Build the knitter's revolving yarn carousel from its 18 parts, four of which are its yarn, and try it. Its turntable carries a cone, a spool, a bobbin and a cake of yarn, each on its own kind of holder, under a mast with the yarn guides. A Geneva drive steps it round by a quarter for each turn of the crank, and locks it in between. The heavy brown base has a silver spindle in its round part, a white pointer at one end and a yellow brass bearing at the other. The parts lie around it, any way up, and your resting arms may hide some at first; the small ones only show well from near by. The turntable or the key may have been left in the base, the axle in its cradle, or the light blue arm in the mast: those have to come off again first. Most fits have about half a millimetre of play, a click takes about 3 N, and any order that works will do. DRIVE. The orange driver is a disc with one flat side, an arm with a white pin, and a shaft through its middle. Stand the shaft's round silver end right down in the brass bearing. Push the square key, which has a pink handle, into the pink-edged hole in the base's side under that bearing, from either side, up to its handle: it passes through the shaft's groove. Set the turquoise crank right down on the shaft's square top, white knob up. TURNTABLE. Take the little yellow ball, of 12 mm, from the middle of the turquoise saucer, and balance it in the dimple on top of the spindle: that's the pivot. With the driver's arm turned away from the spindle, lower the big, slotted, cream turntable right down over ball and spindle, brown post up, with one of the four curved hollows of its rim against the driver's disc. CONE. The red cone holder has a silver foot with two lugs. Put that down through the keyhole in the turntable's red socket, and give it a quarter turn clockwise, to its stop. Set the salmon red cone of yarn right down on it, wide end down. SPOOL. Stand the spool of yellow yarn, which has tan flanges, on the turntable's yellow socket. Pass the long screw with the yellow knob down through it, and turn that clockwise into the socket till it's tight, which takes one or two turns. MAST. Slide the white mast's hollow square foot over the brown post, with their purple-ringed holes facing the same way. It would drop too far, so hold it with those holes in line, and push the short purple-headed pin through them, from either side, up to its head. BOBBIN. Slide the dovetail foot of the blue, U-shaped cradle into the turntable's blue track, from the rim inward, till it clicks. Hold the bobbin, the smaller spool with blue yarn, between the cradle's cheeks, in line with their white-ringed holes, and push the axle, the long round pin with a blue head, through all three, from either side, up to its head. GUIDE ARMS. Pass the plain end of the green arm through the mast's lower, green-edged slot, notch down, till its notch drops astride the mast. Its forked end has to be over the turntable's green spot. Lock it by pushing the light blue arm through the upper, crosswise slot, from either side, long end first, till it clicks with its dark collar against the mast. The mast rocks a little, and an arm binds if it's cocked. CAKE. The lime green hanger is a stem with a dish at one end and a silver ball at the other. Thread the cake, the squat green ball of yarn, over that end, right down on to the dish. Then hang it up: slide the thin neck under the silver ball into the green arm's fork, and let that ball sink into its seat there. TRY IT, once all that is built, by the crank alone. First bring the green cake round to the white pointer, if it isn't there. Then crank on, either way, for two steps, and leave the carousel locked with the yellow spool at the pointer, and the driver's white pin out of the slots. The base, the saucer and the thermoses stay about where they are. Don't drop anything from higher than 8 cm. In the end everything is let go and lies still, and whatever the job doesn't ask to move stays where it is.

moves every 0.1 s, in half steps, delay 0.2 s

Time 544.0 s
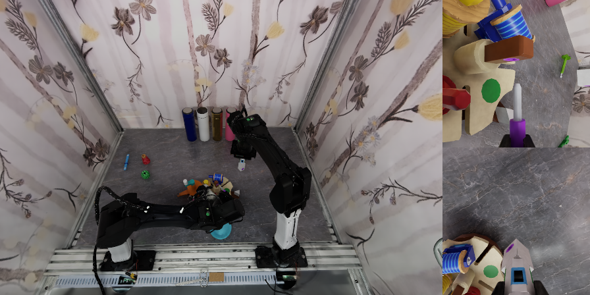C550 R519665373507598518598496483022 L506686337522559578552425542010

R443472459506504495490
R454480468504502494490
R456486468504502494490
R458490468504502494490
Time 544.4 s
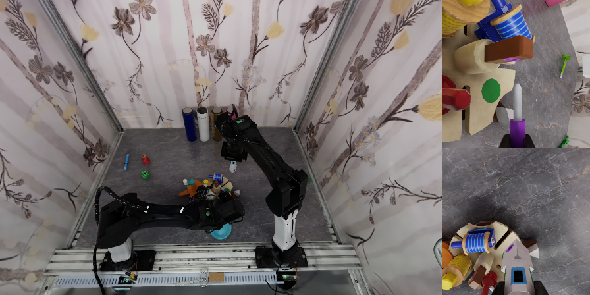C550 R509661367506598521599497485022 L506686337522559578552425542010

R453488468506500495490
R453486468506498497490
R466492473506500495490
R480498478506502495490
